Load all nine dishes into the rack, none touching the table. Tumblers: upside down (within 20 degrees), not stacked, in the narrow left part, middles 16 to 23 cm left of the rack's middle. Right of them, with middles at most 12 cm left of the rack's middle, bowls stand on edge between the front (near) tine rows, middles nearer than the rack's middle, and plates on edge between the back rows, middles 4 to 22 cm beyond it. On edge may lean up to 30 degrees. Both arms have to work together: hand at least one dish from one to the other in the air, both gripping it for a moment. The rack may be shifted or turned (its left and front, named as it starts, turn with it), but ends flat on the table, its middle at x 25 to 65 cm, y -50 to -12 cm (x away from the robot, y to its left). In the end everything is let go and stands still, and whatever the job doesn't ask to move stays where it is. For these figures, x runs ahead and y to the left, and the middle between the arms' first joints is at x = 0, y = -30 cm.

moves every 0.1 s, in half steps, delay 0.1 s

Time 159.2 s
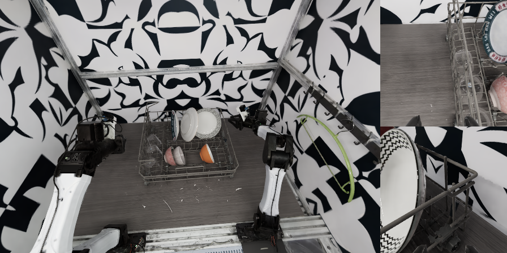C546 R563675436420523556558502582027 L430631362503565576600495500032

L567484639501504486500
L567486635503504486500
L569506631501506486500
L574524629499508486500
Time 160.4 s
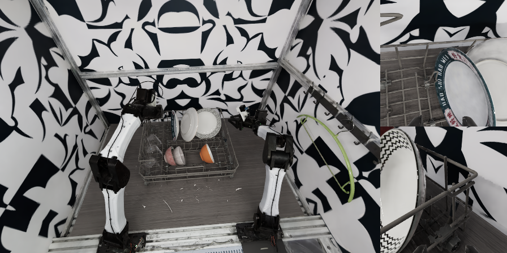C546 R563675436420523556558502582027 L459647416522568570597478490029

L514590555
L512594555
L509592553
L507590549
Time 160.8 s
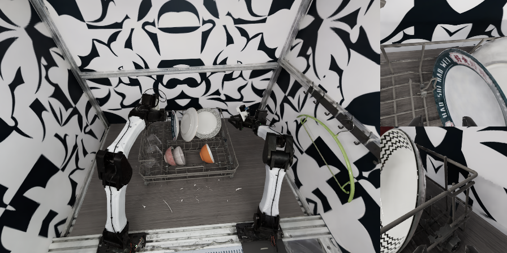C546 R563675436420523556558502582027 L461659422524567570597477489029

L505582542
L503578538
L502560528
L501546520
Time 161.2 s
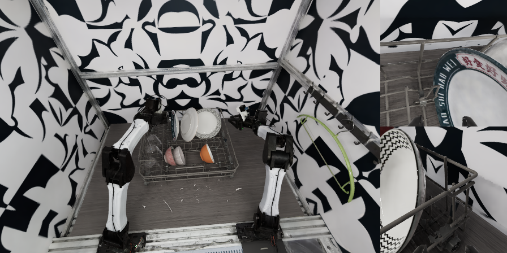C546 R563675436420523556558502582027 L462667426524566571597477488029

L499532514
L497528510
L497532508
L497532508
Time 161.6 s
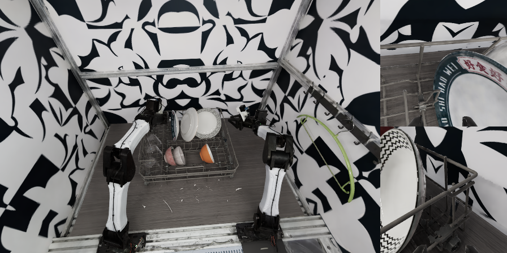C546 R563675436420524556558502582027 L463667427525565572596477488029

L498532506
L498528502
L498516500
hold
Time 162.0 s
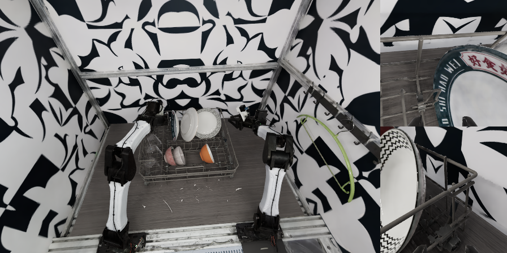C546 R563675436421524556558502582027 L463672428525567570596476488029

L500492502
L500492502
L500494500
L500494500
L500494500
L500494500
L500494500
L500494500
L500494500
L497506508503506510500
L497520516507512518500
L498532526508518525500
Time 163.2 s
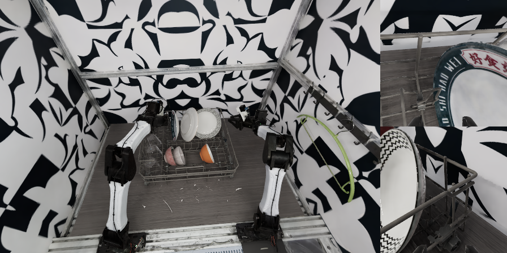C546 R563675436421523556558502582027 L463673428525567570597479485029

L498544532510522531500
L500542534508516525500
L500534534507512518500
L502522536507506513500
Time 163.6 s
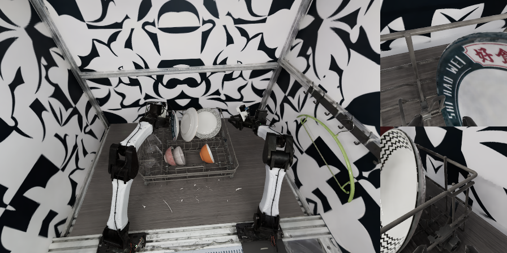C546 R563675436421523556558502582027 L464680432525568569597487478029

L504516536507504509500
L504518532504502506500
L504524532502502506500
L501520520502500506500
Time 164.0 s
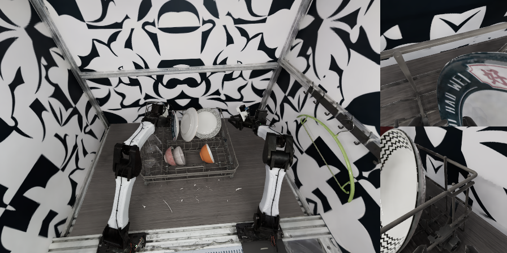C546 R563675436421523556558502582027 L465682438525565571596489476029

L498520506498500506500
L496516498498500506500
L494514500498500506500
L494514498498500506500
L494514500498500506500
L496514498498500506500
